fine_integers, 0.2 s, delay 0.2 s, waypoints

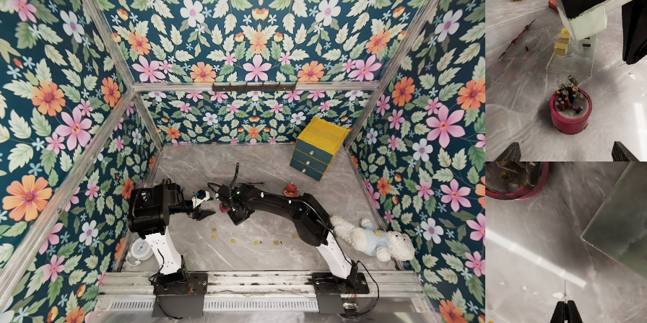R 251 75 44, 11 1 -99, 54 -84 5, 3. L 310 214 47, 20 -90 -39, -98 -22 -1, 69. Camera -113 62 906, 63 0 -78, 0 -100 -1
25124,7497,4360,29925,8857,1648,253,31027,21351,4738,16874,-13619,11213,6944

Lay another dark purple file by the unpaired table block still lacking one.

20129,8520,6360,30895,2395,3730,0,30826,20952,4338,16561,-13286,11310,7042
